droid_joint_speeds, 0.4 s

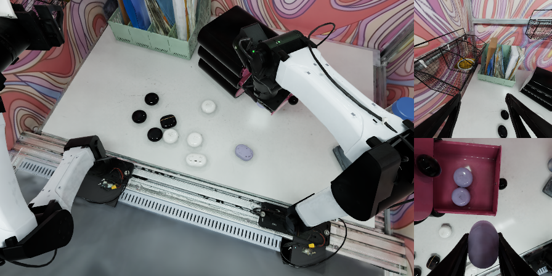R joints 42 95 85 -72 20 68, 281 -131 167, 34 -17 -93, -46 -89 -1, 41. L joints 26 35 68 -50 11 3, 198 362 387, 93 23 -27, 24 -97 0, 71. Camera -96 -66 696, 38 10 -92, 28 -96 0

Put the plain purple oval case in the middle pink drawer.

[-0.32, 0.19, 0.16, 0.10, -0.05, -0.18, 0.83, 0.00, 0.00, 0.00, 0.00, 0.00, 0.00, 0.25]
